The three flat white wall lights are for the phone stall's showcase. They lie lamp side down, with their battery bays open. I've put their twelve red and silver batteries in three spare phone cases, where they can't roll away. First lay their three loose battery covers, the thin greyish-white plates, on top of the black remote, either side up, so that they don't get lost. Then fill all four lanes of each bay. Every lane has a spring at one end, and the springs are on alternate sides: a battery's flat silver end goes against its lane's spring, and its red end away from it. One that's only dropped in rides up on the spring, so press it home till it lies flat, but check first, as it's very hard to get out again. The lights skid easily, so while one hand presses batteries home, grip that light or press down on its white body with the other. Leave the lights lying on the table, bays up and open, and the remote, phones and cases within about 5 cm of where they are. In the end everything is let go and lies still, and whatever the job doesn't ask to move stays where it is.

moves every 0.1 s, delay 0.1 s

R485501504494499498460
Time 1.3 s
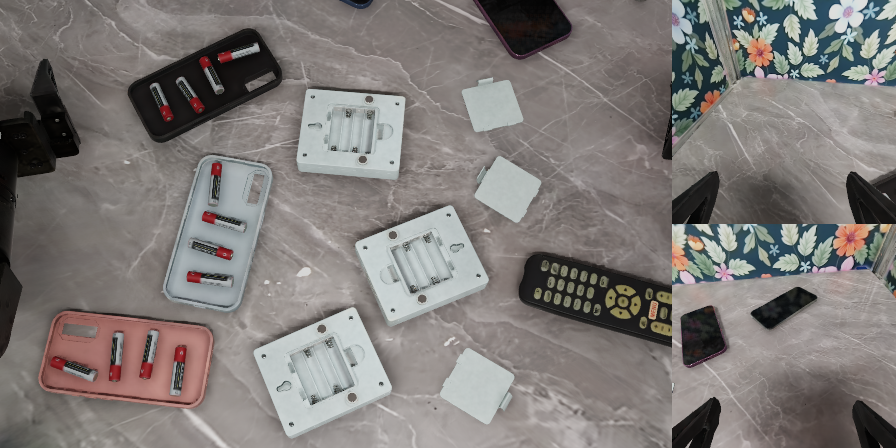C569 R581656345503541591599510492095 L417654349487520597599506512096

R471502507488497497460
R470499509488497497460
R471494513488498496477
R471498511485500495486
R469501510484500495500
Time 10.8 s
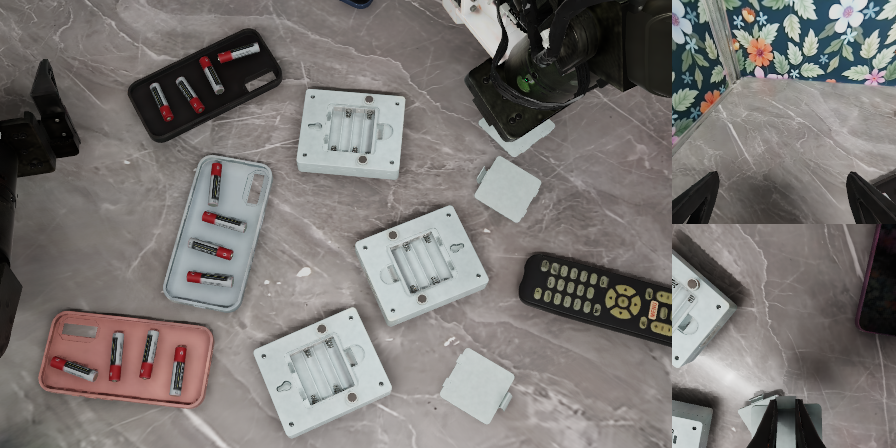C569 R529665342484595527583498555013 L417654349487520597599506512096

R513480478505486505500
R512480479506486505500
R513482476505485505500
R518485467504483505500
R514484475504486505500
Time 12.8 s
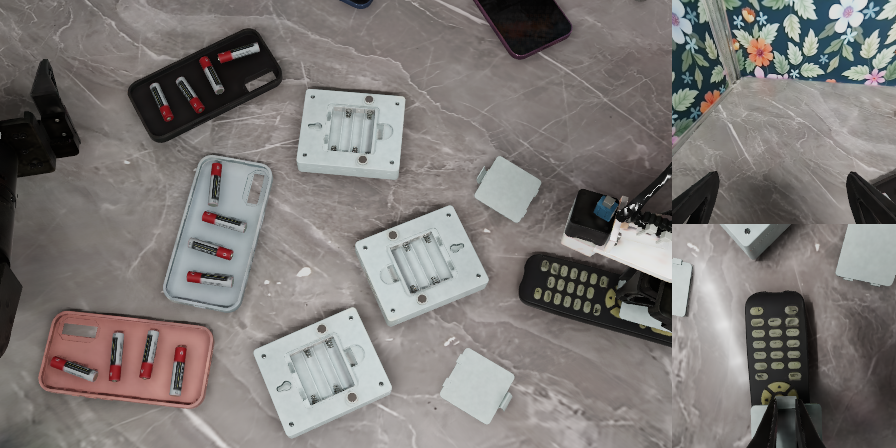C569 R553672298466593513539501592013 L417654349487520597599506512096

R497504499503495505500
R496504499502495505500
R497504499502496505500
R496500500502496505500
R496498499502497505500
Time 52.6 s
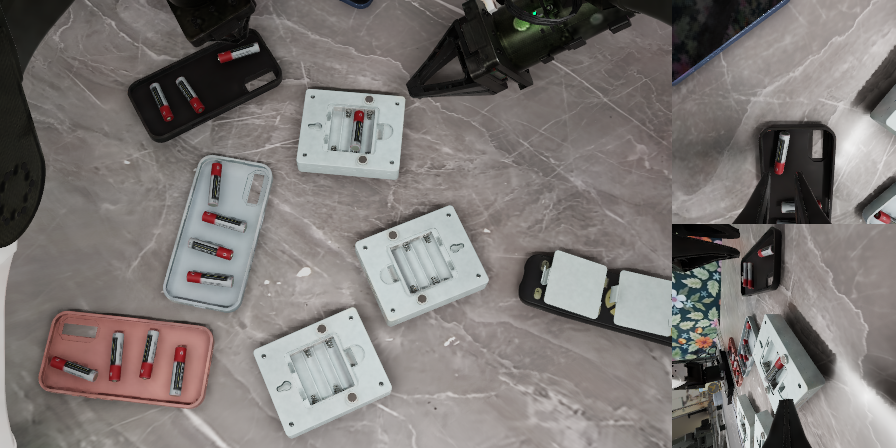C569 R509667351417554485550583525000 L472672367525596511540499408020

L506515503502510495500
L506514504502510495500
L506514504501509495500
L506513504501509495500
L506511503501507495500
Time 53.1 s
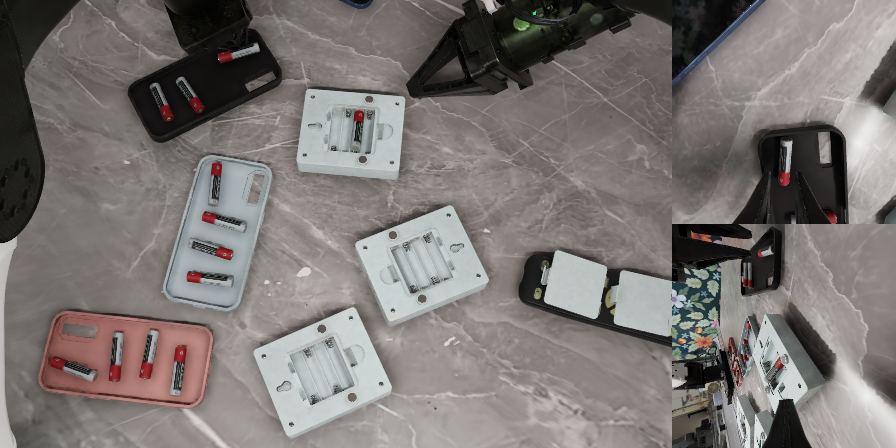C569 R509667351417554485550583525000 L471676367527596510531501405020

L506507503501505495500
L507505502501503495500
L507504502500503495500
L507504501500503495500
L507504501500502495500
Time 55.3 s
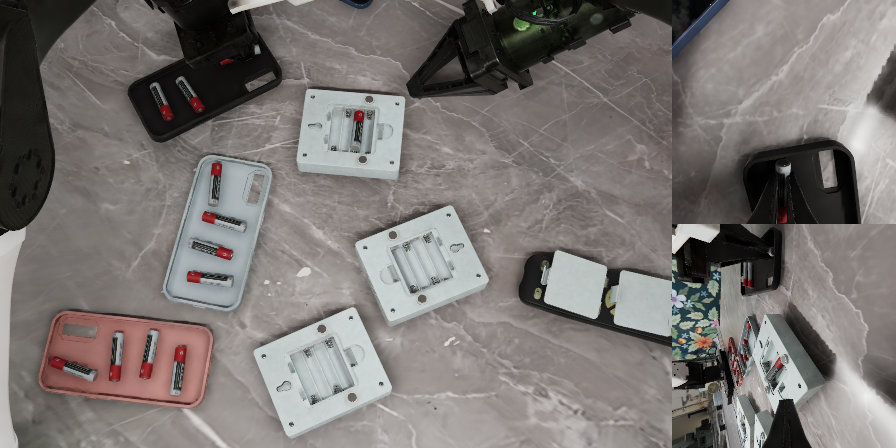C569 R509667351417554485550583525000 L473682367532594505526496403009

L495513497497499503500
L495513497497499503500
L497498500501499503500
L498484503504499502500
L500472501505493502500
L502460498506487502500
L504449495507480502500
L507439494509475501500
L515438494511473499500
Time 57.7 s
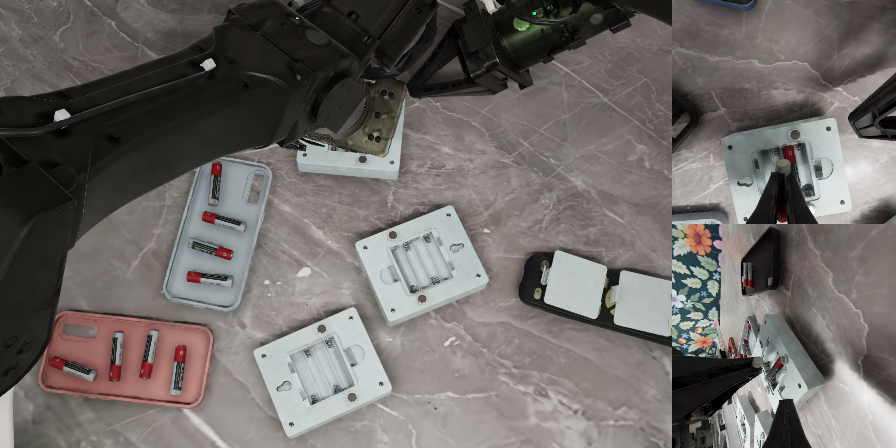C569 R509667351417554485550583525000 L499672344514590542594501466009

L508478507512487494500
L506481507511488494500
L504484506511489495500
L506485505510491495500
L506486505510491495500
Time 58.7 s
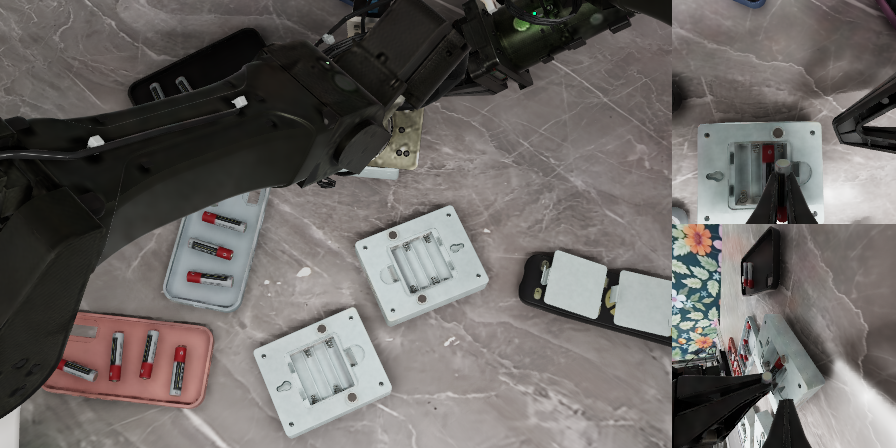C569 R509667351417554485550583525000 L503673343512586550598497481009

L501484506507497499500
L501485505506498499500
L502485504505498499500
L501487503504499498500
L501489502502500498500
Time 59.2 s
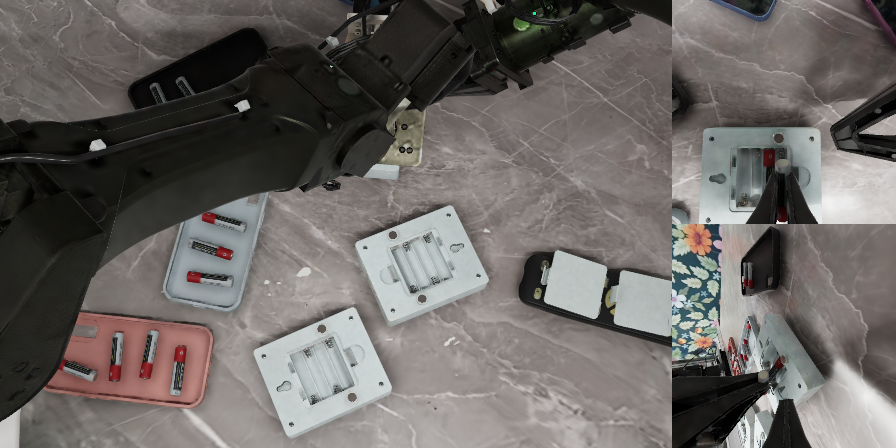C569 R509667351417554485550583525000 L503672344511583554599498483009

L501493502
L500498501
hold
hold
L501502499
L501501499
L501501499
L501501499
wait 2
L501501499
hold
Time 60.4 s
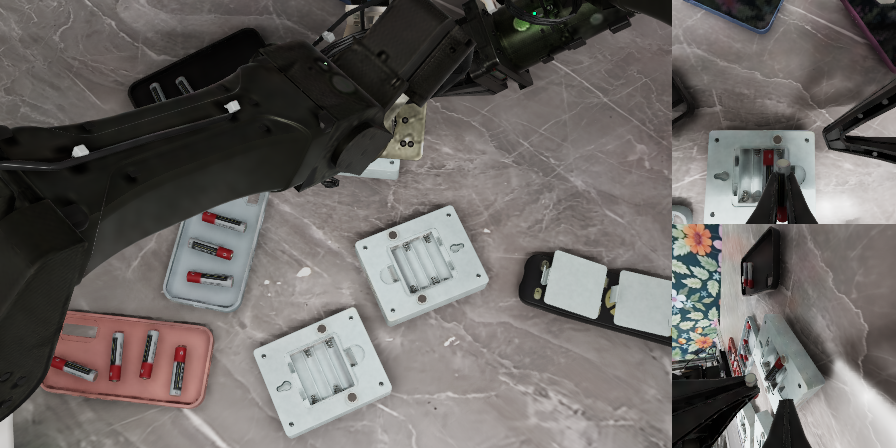C569 R509667351417554485550583525000 L503669345512582556599496484009

L499505500499500501500
L498508500
L497511500498499502500
L496512500498499502500
L496515500498499503500
L496518500497499503500
L496519499497499503500
L496519499497499503500
L496518500497499503500
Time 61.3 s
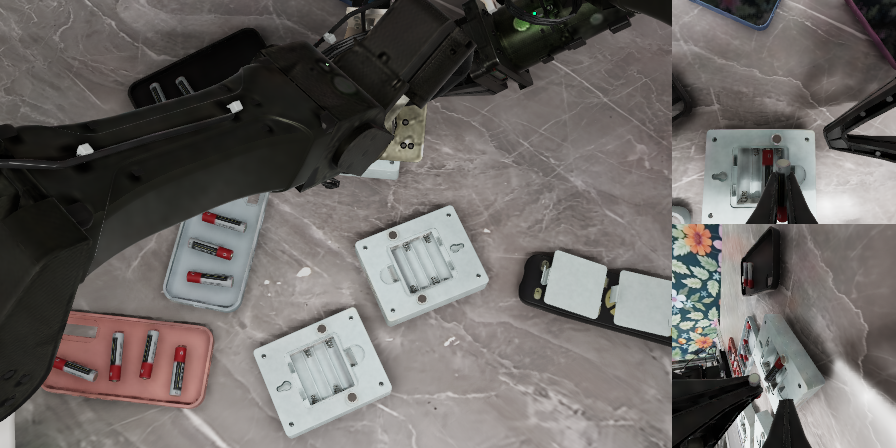C569 R509667351417554485550583525000 L503670345512583555599497483009

L496517500497499503500
L496516500497499503500
L496514500498499503500
L497513500498499502500
L497513500498499502500
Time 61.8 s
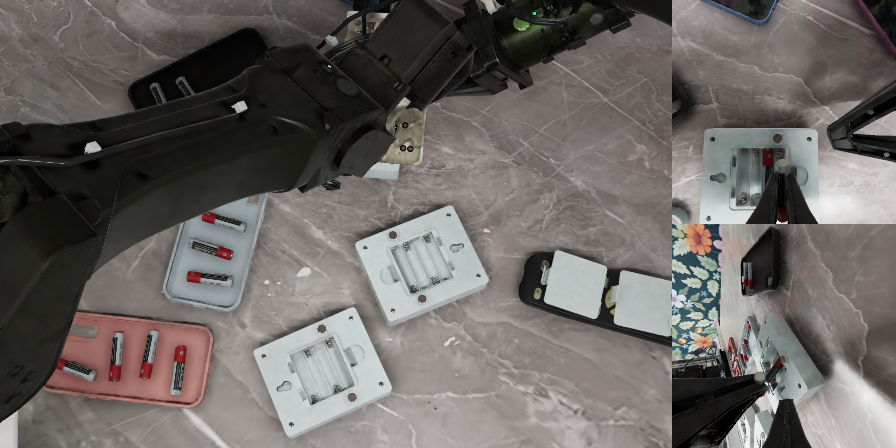C569 R509667351417554485550583525000 L503671344512583554599497483009

L497511500
L498507501
L498502502
L499499502
hold
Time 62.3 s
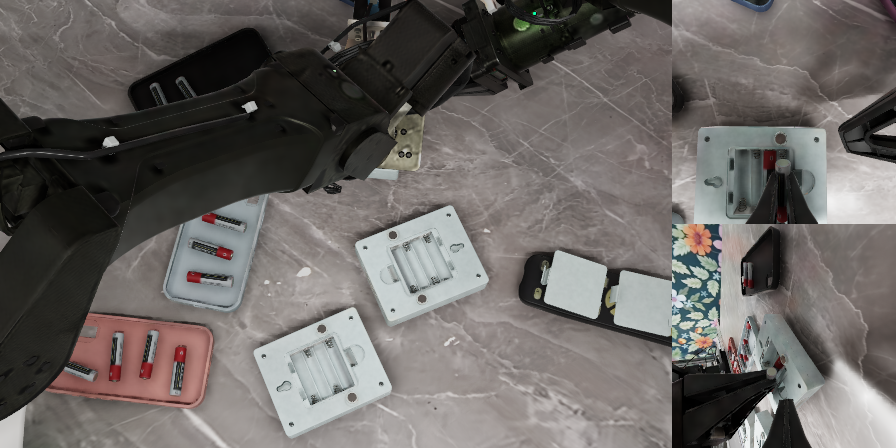C569 R509667351417554485550583525000 L502674344510584553599499484009

hold
hold
L500499501500500500506
L500499500500500500506
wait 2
L498483501501499498500
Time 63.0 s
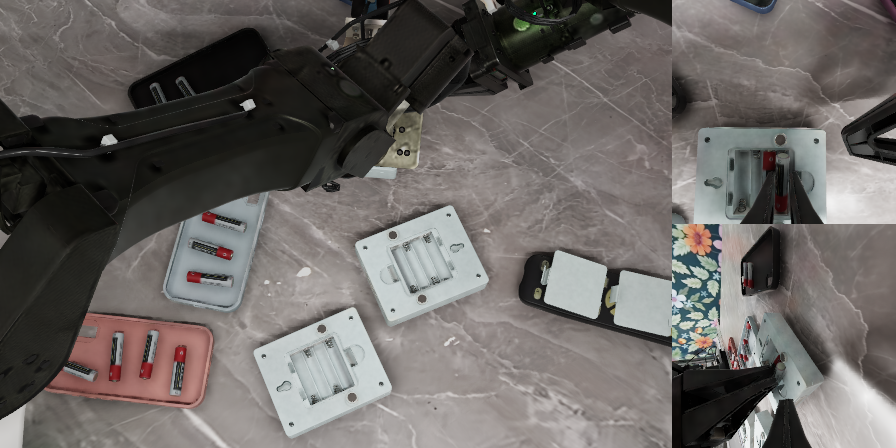C569 R509667351417554485550583525000 L502674344510584553599499484013

L495468503502498495500
L481465505498495494507
L469464507494492493507
L461467507491490492500
L471476502493493494500
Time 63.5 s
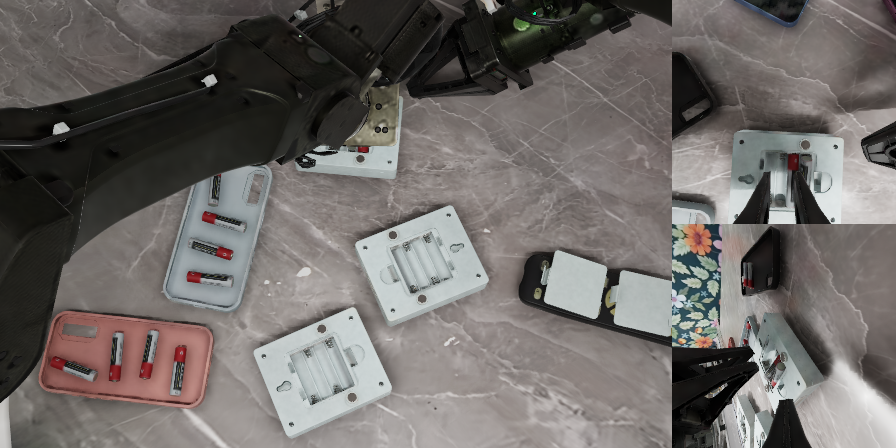C569 R509667351417554485550583525000 L495669348508586550599496490020

L472485497491494495500
L470489496490494495500
L466488499489492494500
L470486501492493495500
L470486501492493495500
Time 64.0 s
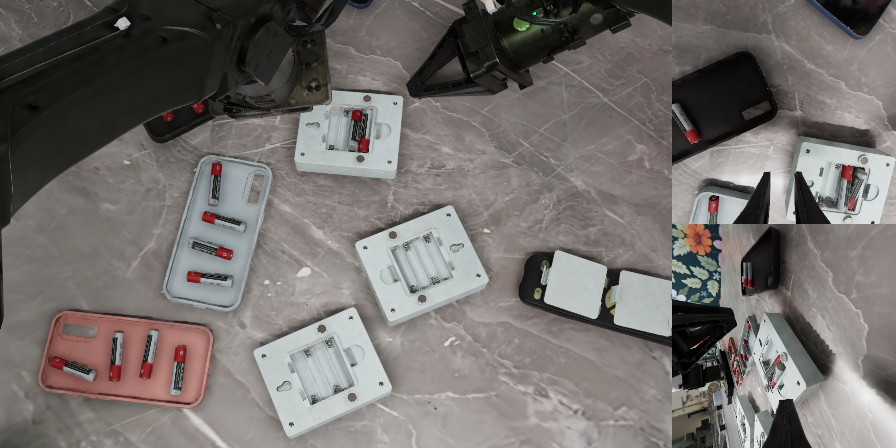C569 R509667351417554485550583525000 L479668351506592540600492504020

L470488499491494495500
L465489500489493496500
L471491500491494497500
L470496499490494498500
L469505496487495498500
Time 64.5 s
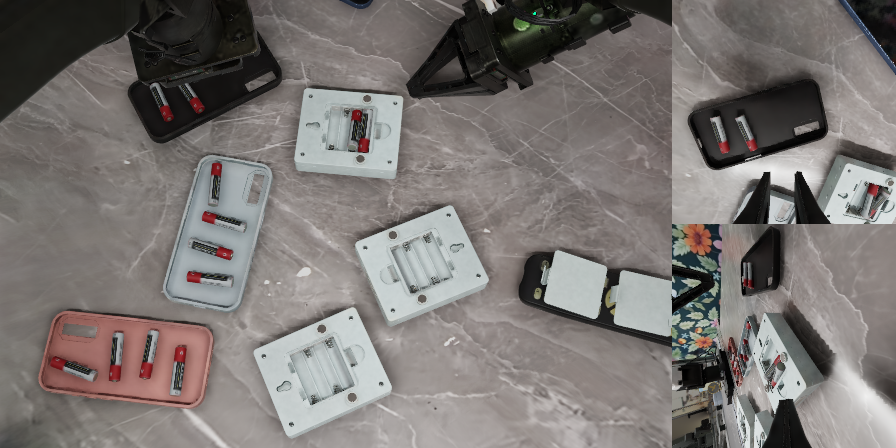C569 R509667351417554485550583525000 L465664355505594533598488519020

L465509496485494498500
L473509495487495499500
L480515492488495499500
L489519491488496499500
L492522492488496499500
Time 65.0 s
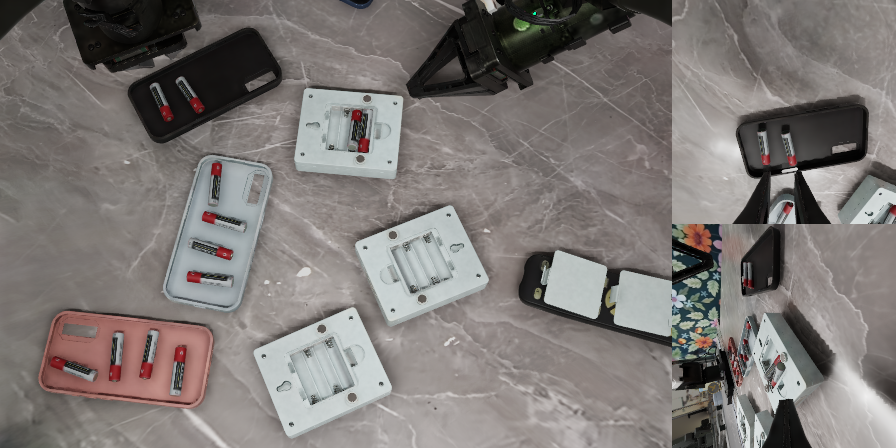C569 R509667351417554485550583525000 L452667358503597522595490530020

L491521493489495499500
L492517493491495499500
L496513492493496499500
L499511493494497499500
L500511493494497499500
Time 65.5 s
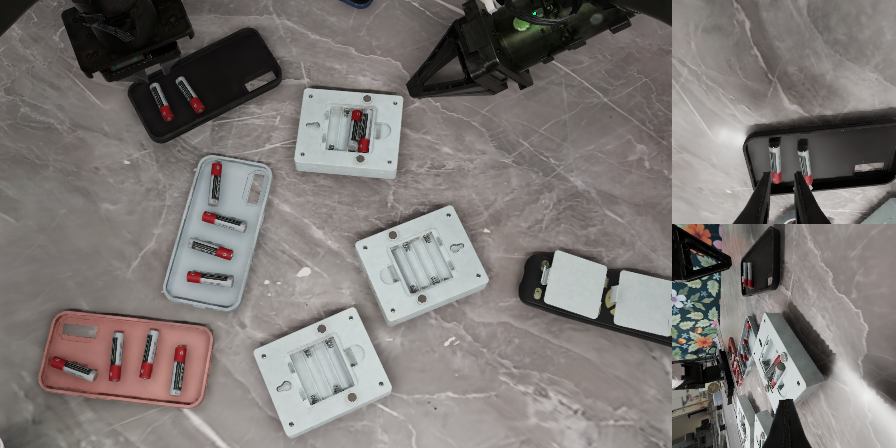C569 R509667351417554485550583525000 L449674358502599514594493535020

L500511493494497499500
L499511493494497499500
L499510493495497499500
L500507493495497499500
L501505493496498499500
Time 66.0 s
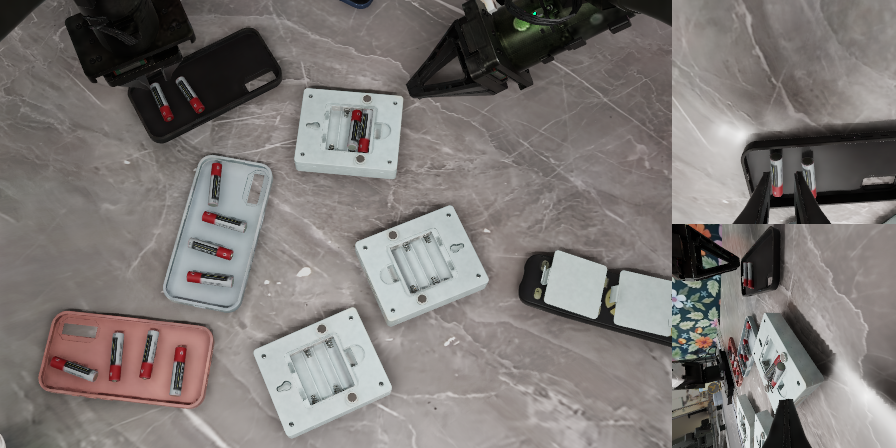C569 R509667351417554485550583525000 L448678358501599511593495537020

L501503494497498499500
L501503493497499499500
L501503493497499499500
L501503492496499499500
L501503493497499499500
L501502494497499500500
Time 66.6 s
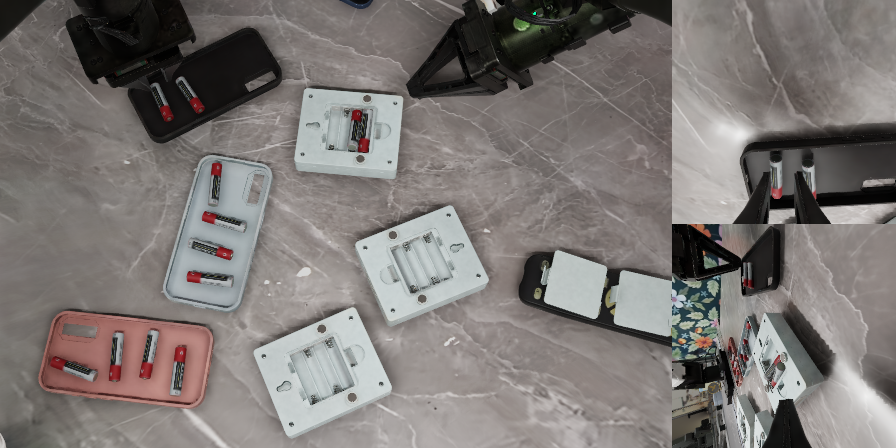C569 R509667351417554485550583525000 L448678358502599511592494538020

L500502495
L500502496
L500502498
hold
hold
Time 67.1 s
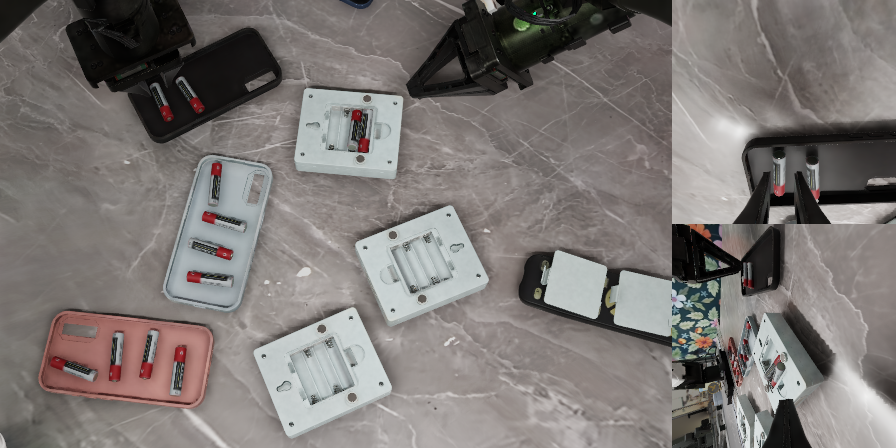C569 R509667351417554485550583525000 L448679356502600508592495539020

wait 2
L500506498498501500500
L500512496497501501500
L500517495495501501500
L499518495495501501500
L500515496496501501500
L500512496497501500500
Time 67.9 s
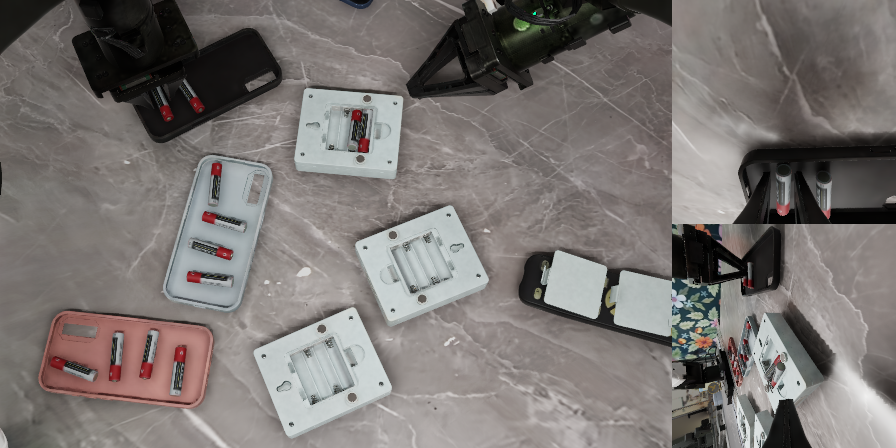C569 R509667351417554485550583525000 L448683355501600504592498539020

L500512496497501500487
L500512496497501500487
L498512495497501501493
L498512495496501502500
L498512495497500502500
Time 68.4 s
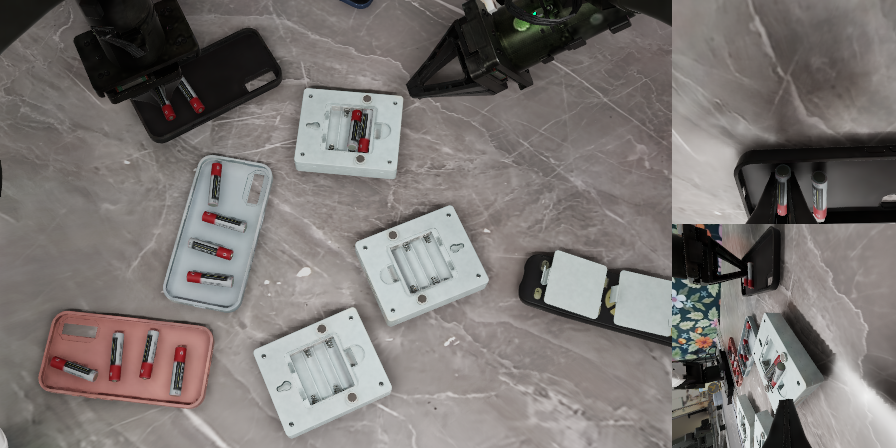C569 R509667351417554485550583525000 L448683355502600504592496539009

L498512495497500502500
L499496499501501501500
L500479504506501500500
L506458499508507500500
L512437495511512499500
L524434492513516499500
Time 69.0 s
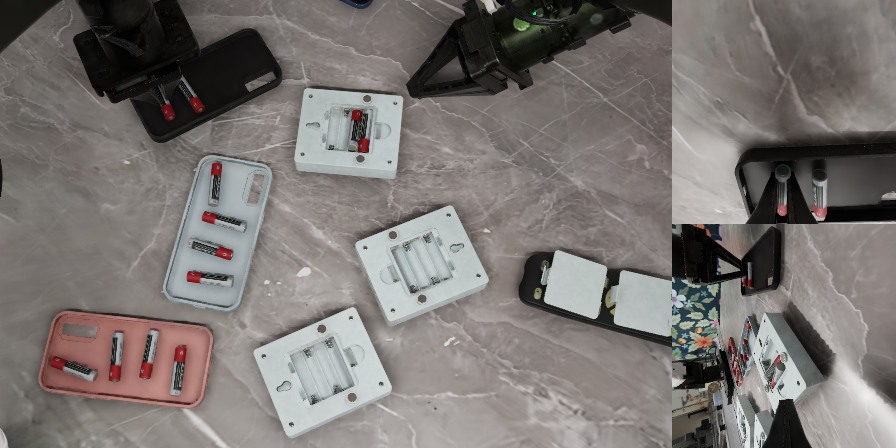C569 R509667351417554485550583525000 L449681355502600505592496538009

L535440491514517500500
L541456489512517501500
L542475489509516502500
L540483491509514502500
L539484495510512501500
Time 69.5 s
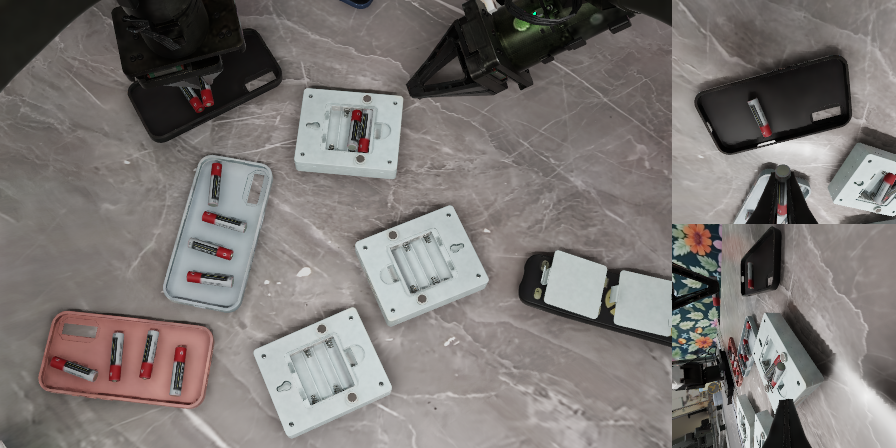C569 R509667351417554485550583525000 L464667351505599514598492518009

L528482500510509500500
L530481503512508500500
L534482503512509500500
L540482502513510500500
L533483503512508500500
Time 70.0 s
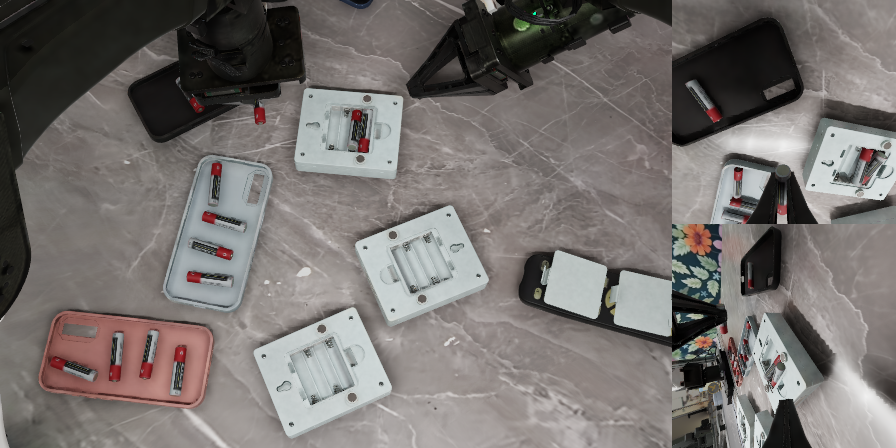C569 R509667351417554485550583525000 L478668347506598517600494504009

L532486506512508499500
L528489509512507499500
L526491510512506500500
L525493509511506500500
L522493509509505500500
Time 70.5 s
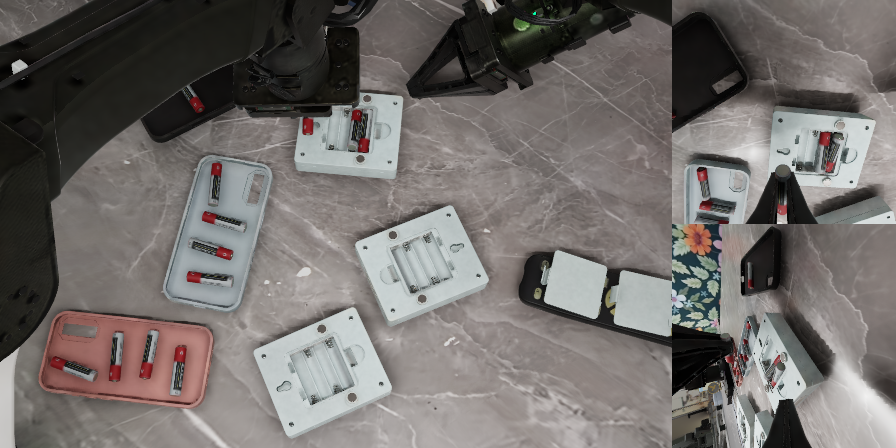C569 R509667351417554485550583525000 L489668344507597522600494493009

L517494510509504499500
L513494512509503499500
L511495512509503498500
L510497511508503499500
L510500508507504500500
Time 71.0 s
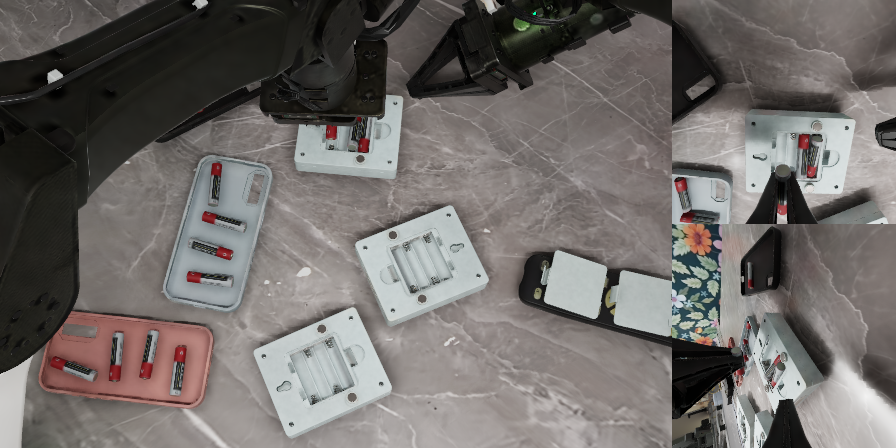C569 R509667351417554485550583525000 L494669344508596526599495489009

L510502506507504500500
L509502505506504500500
L506499506506503500500
L505496507506502500500
L503495507506502500500
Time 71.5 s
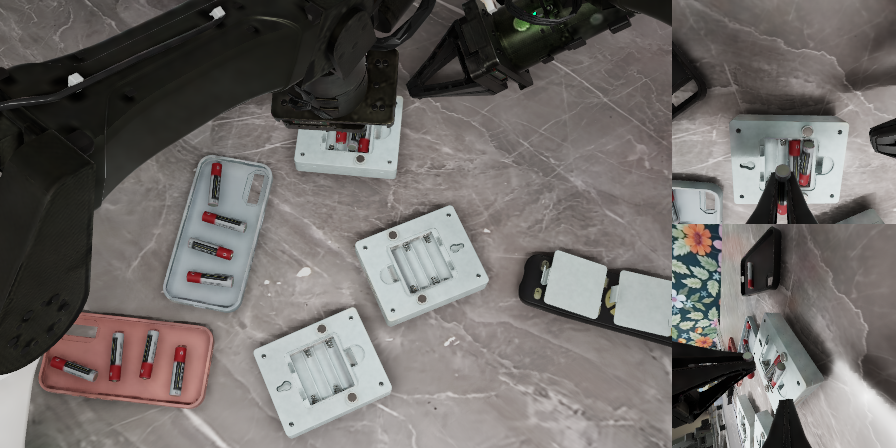C569 R509667351417554485550583525000 L496671344509596527599495486009

L503495506505502500500
L503495505505502500500
L503494505505501500500
L503495504504501500500
L502494504503501499500
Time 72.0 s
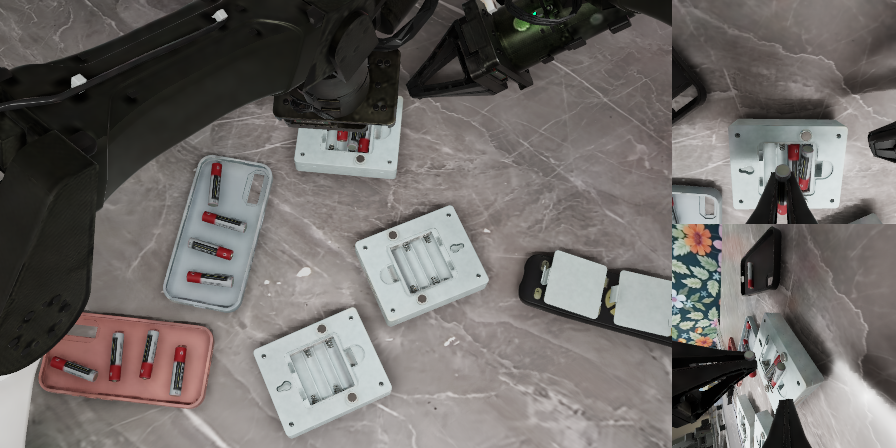C569 R509667351417554485550583525000 L497671345509595529599496485009

L501494503
L500495502
L500495501
L500495501
L500495501
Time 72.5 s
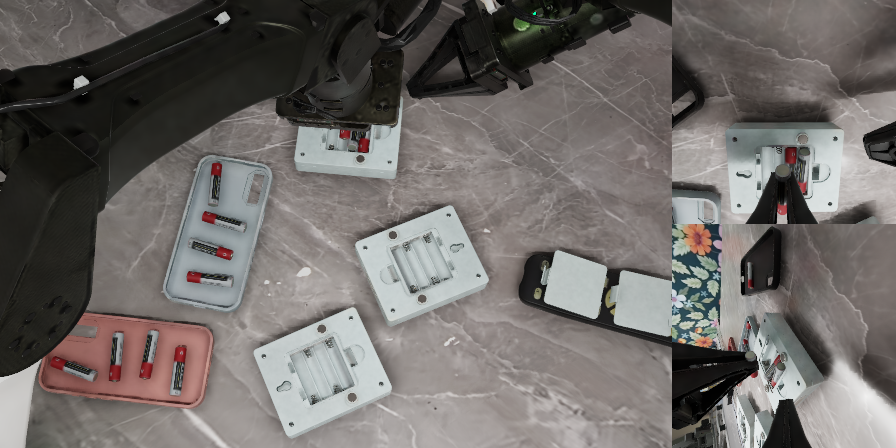C569 R509667351417554485550583525000 L497671346509595530599496484009

L500495500
L500495500
L500495500
L500495500
L501496500
L501497500
L500500499
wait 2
L499504499499500501500
L498508499
L497510499498500502500
L497512499
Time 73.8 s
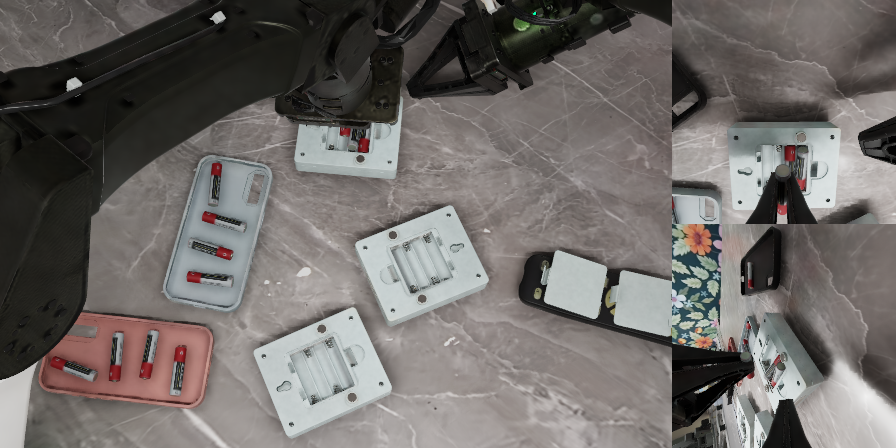C569 R509667351417554485550583525000 L497670346509595531599496484009

L498512499498500502500
L497515499497500502500
L497516499497499502500
L497517499497499503500
L497518499496499503500
L497518499496499503500
L497518499497500503500
L497518499497500503500
L497518499497499503500
L497516499497499502500
L498512500
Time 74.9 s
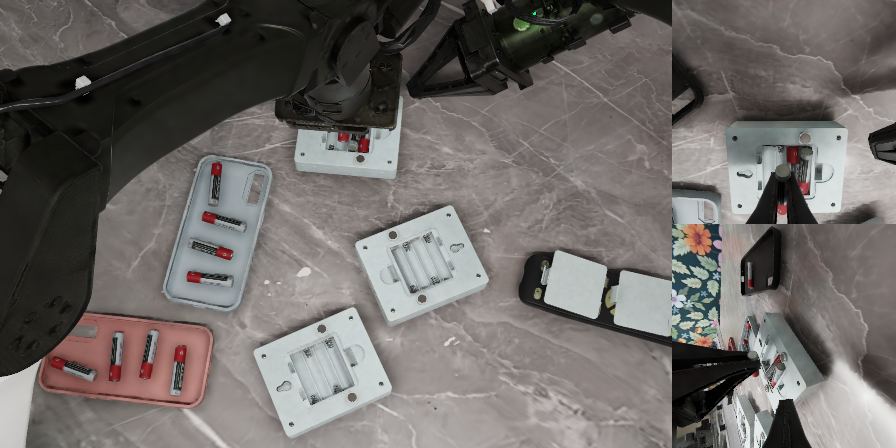C569 R509667351417554485550583525000 L497673345508595529599497483009

L499504501
hold
hold
hold
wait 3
L500499500500500500506
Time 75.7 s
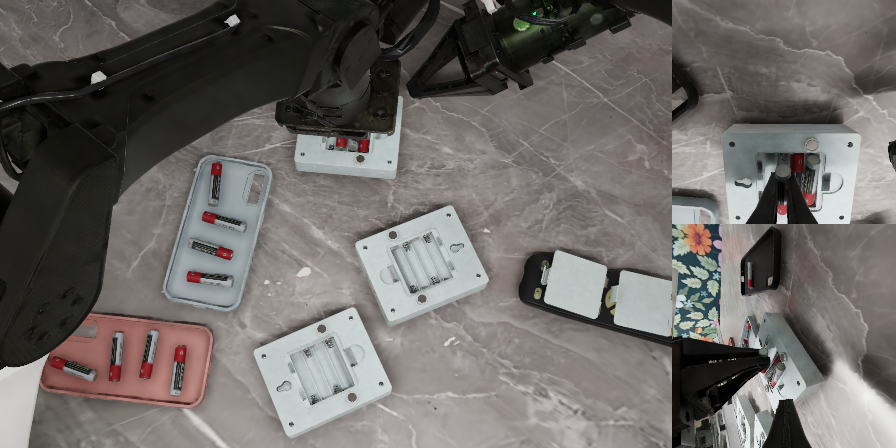C569 R509667351417554485550583525000 L496675345507596528599498484009

L500499500500500500506
L500499500500500500505
hold
hold
hold
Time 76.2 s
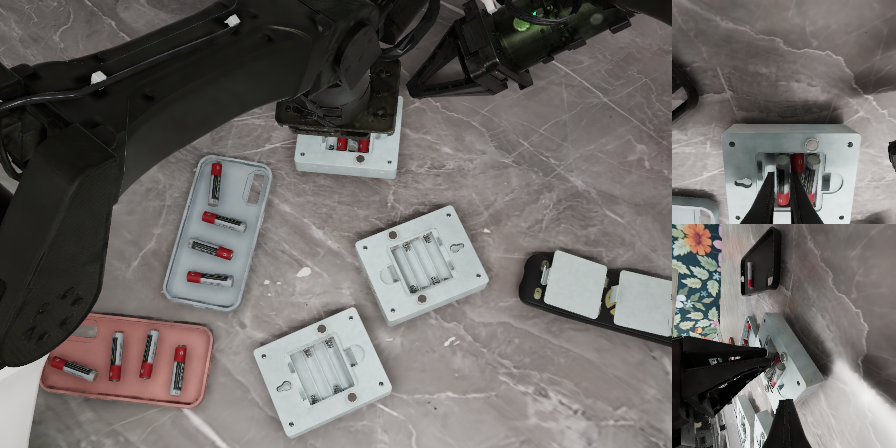C569 R509667351417554485550583525000 L496675345507596528599498484014

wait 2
L500485500502500498500
L499471500505500496500
L487467493504499497507
L474464486504498497507
L468467482503498498500
L464477480
L464487479501499499500
L464494479
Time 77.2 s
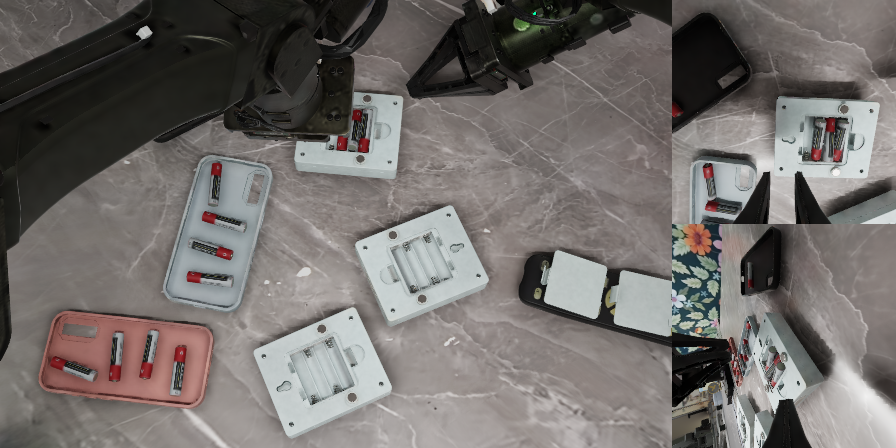C569 R509667351417554485550583525000 L485667340507595530599497488020

L466497481501500499500
L468498483502500498500
L475498485503501497500
L483505490503501497500
L492509494503502497500
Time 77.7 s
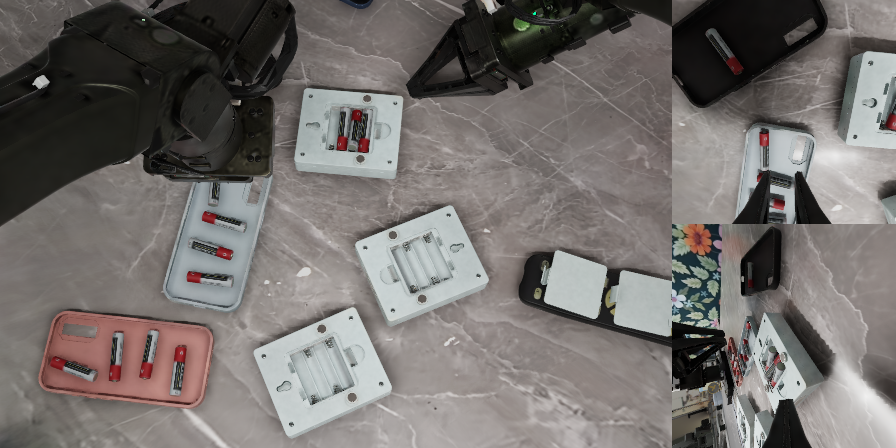C569 R509667351417554485550583525000 L469669331503596528600499492020

L496512497503502497500
L498511498503502497500
L500504501503502496500
L502502502503502496500
L503501502503502497500
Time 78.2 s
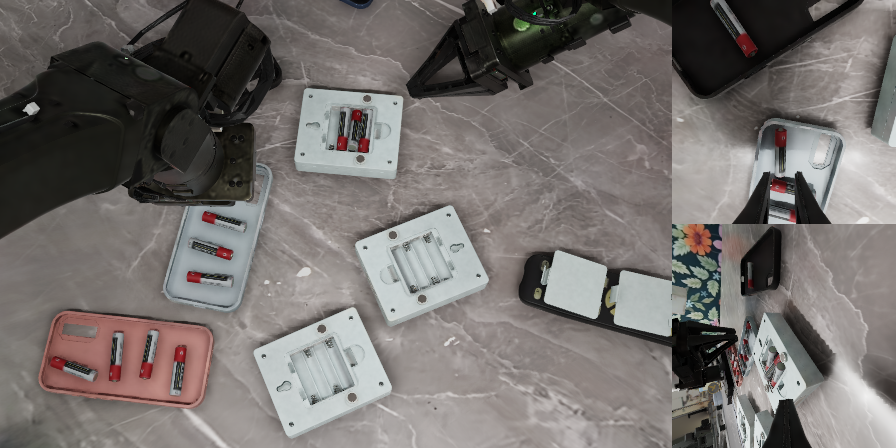C569 R509667351417554485550583525000 L465675329503596529600499493020

L503504500502502497500
L502505499502501498500
L502506499
L501507499
L501505499
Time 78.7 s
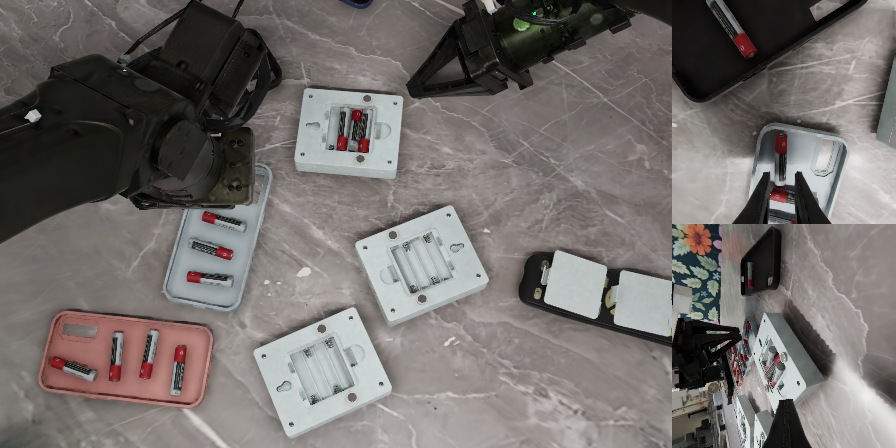C569 R509667351417554485550583525000 L465677330504595530600498492020

L501504499
L502502500
L501501499
L501501499
L501502498
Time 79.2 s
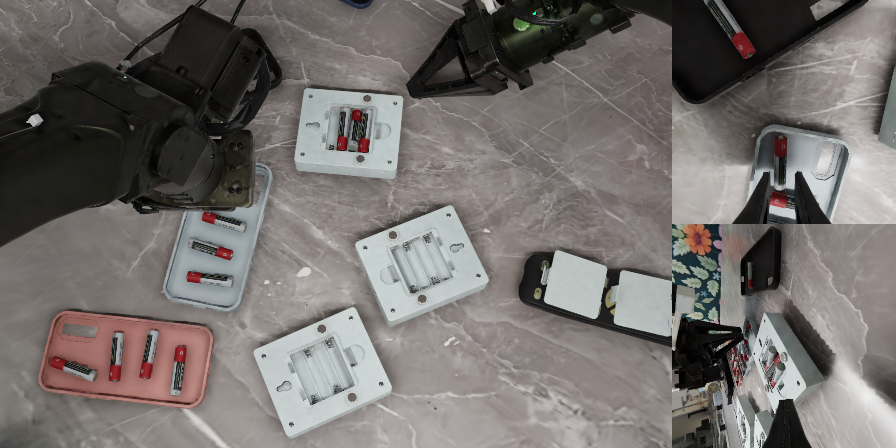C569 R509667351417554485550583525000 L465678330505595531600498492020

L501501499
hold
hold
hold
hold
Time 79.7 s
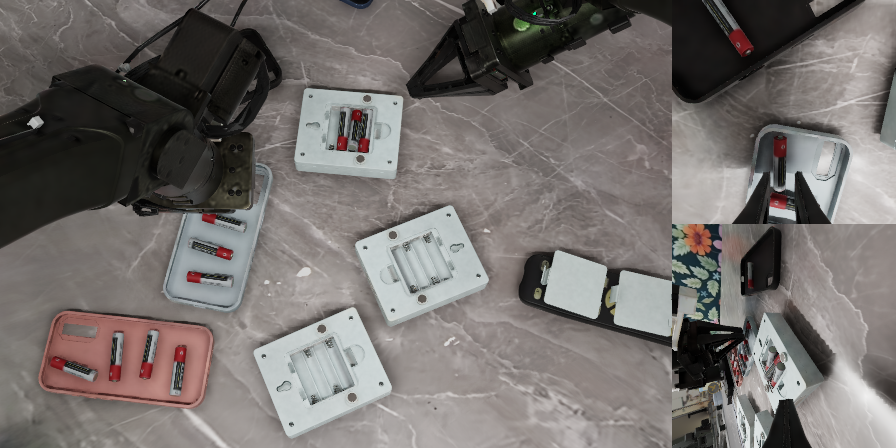C569 R509667351417554485550583525000 L465678330505595531600497492020

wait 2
L499505498498500501500
L498511496496500502500
L497515494495500502500
L497520492493500503500
L496520491493500503500
L497518492493500503500
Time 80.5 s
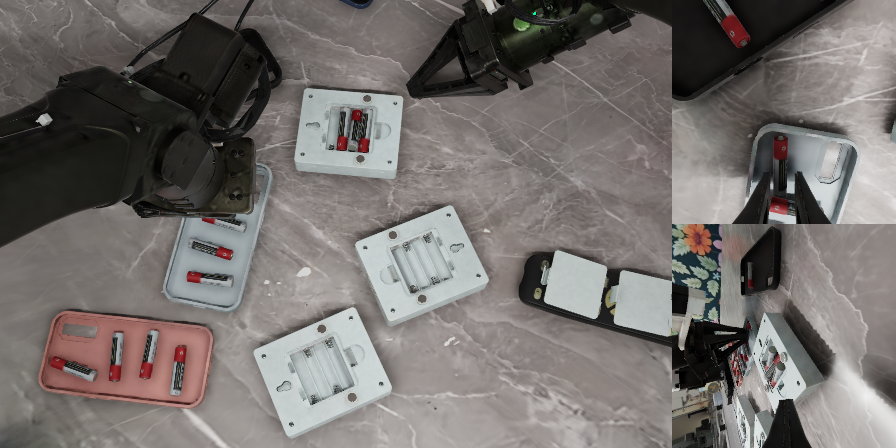C569 R509667351417554485550583525000 L465681328505596528600498492020

L497513493495500503486
L498512494495500502486
L496511493495500503494
L496511493495500503500
L496511493495500503500
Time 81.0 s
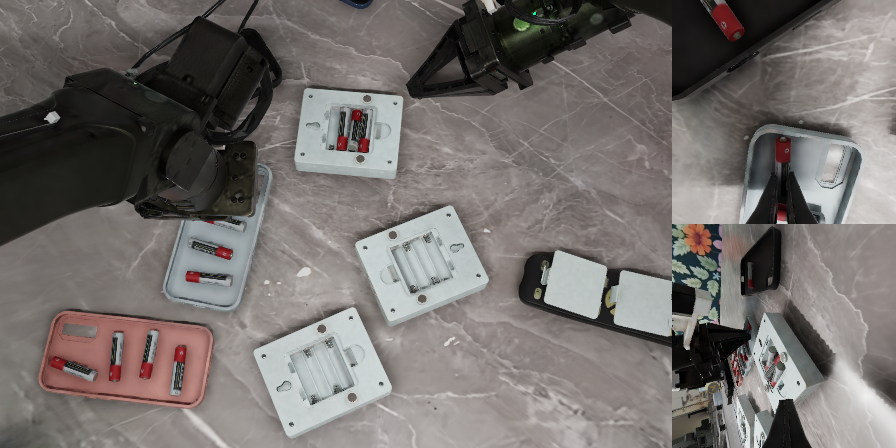C569 R509667351417554485550583525000 L465682328505596527600497491009

L496512493495500503500
L498497497500500501500
L500482502504500498500
L504462501501501499500
L508442501498502499500
L521441508495503499500
L531450512493503499500
L530469506490503501500
L532492501486503503500
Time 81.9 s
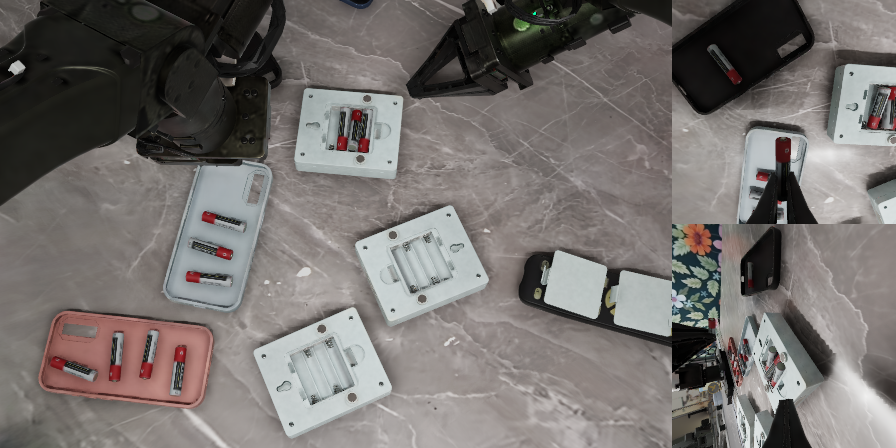C569 R509667351417554485550583525000 L472664335509596527599494489009

L532502502486502503500
L534502506488501502500
L524498503492500501500
L521500502493500501500
L518502501493500501500
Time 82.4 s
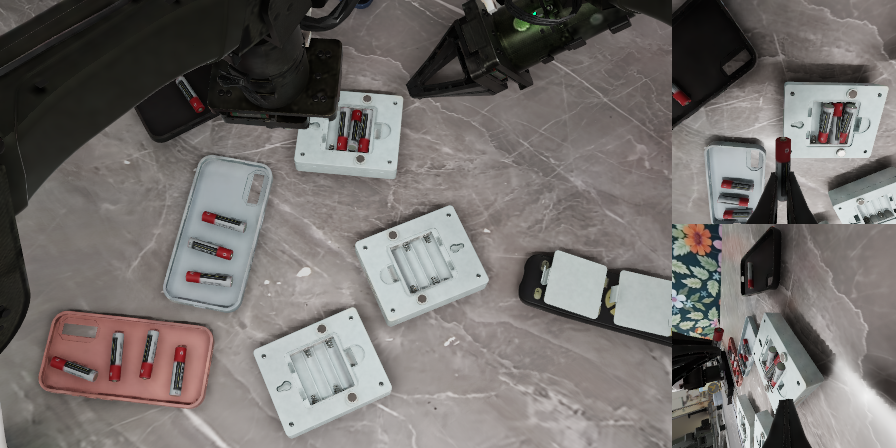C569 R509667351417554485550583525000 L485664339507599515599495485009

L520505504493500501500
L520506503494500500500
L514504499495500501500
L510503498496500500500
L509503498496500500500
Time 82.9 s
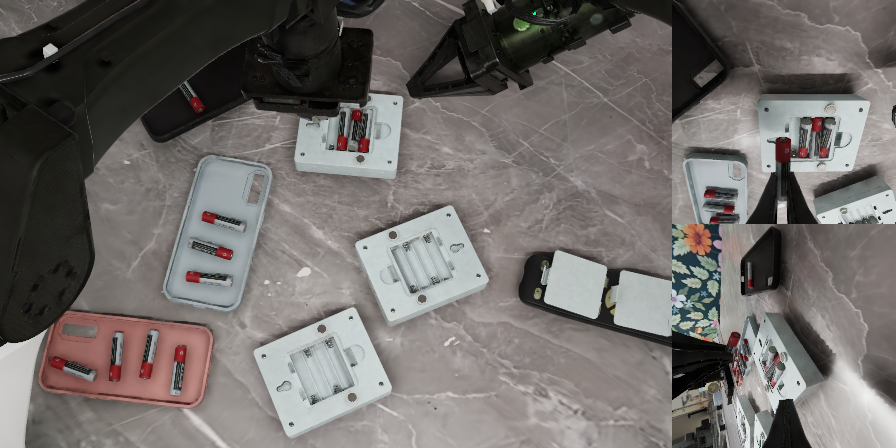C569 R509667351417554485550583525000 L491667342507599510599495485009

L509504499497500500500
L509506499497500500500
L508506499497500501500
L509505499497500500500
L509503499
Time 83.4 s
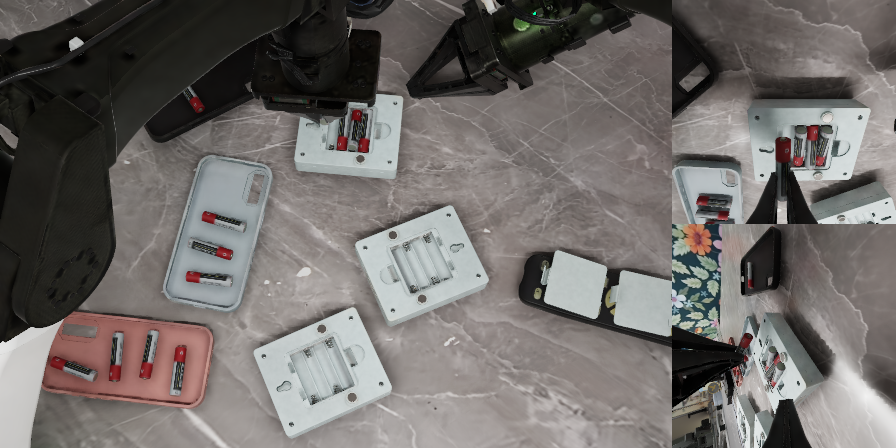C569 R509667351417554485550583525000 L492670343507600507599494484009

L507501497
L506499496
L505498497
L505498497
L504499497
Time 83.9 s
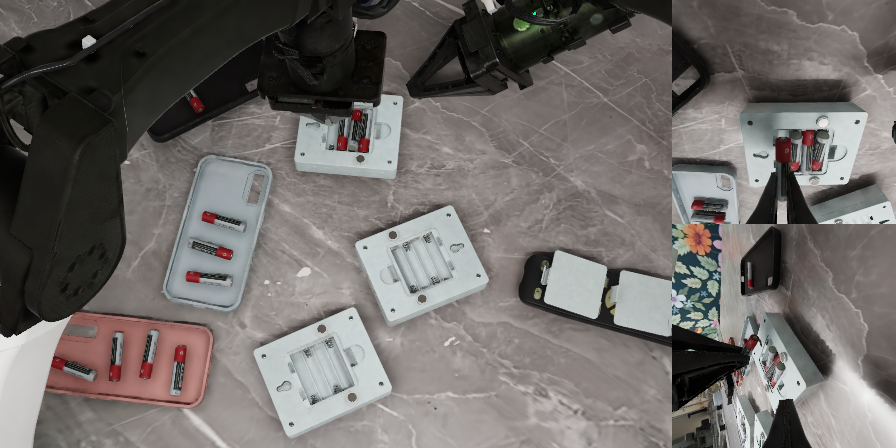C569 R509667351417554485550583525000 L494671343507600506599494484009

L502500498
hold
hold
hold
hold
